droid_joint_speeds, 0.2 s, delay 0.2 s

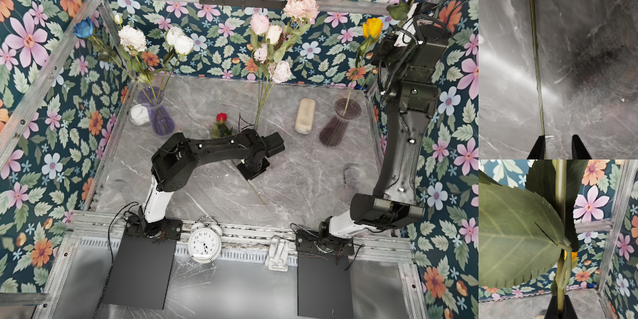R joints -8 86 112 -35 -4 4, 435 -357 509, 98 -8 -17, -10 -99 -7, 4. L joints -57 117 91 -60 -2 -97, 221 -36 64, 7 -4 -100, 62 -78 8, 24. Camera -183 -6 946, 46 3 -89, 8 -100 1

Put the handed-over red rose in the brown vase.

[0.00, 0.00, 0.00, 0.00, 0.00, 0.00, 1.00, 0.00, 0.01, -0.01, -0.01, -0.01, -0.03, 0.75]
